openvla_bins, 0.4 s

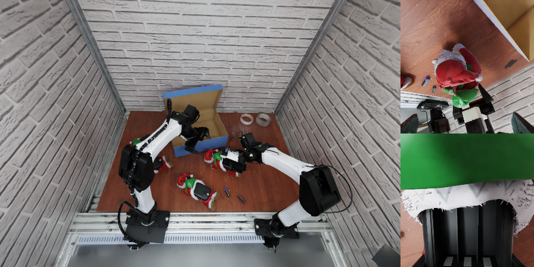R 171 168 889, -46 40 79, 27 -79 55, 67. L 17 61 824, 54 51 67, 47 -84 26, 93. Camera 886, 4 -61 -79

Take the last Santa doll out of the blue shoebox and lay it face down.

128 128 129 128 128 128 71 136 143 142 103 108 122 253
